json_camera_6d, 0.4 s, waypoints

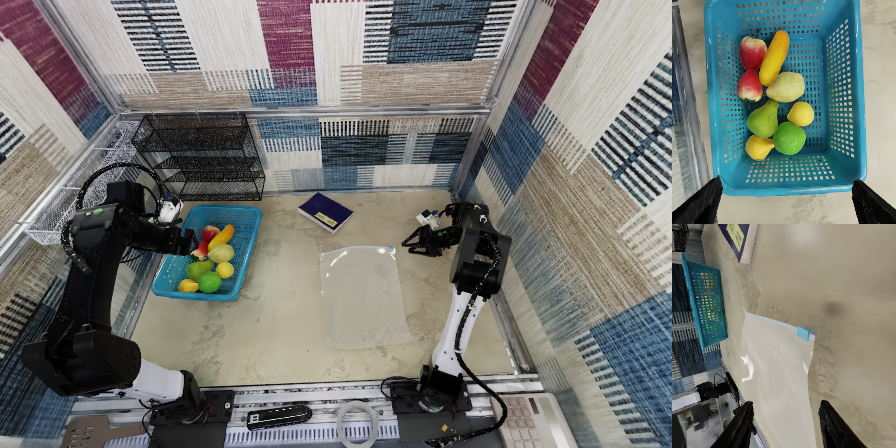R 238 74 949, -80 29 52, 59 49 64, 46. L -418 53 773, 8 24 97, 99 9 -10, 92. Camera 883, -2 -62 -79
{"right": {"position": [0.238, 0.074, 0.949], "rotation": [0.069, -0.825, 0.561, 0.590, 0.487, 0.644], "gripper": 0.046}, "left": {"position": [-0.418, 0.053, 0.773], "rotation": [0.117, -0.965, 0.233, 0.990, 0.095, -0.103], "gripper": 0.092}}

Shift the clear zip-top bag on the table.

{"right": {"position": [0.236, 0.093, 0.979], "rotation": [0.141, -0.770, 0.623, 0.461, 0.608, 0.647], "gripper": 0.046}, "left": {"position": [-0.418, 0.054, 0.773], "rotation": [0.117, -0.965, 0.234, 0.990, 0.095, -0.103], "gripper": 0.092}}
